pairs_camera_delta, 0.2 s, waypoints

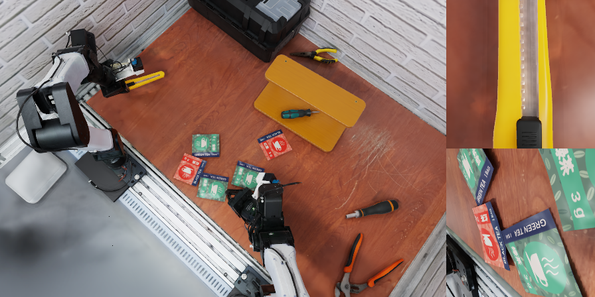R 20 131 897, -56 -33 76, 45 65 61, 0. L -322 -207 1006, 27 5 96, 37 92 -15, 32. Camera 957, 0 -29 -96

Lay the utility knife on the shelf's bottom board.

R: position x=+0 y=+0 z=+0 rotation rx=+0.0 ry=+0.1 rz=+0.1 | L: position x=+0 y=-1 z=-1 rotation rx=+0.2 ry=-0.1 rz=+0.1 grip=-4
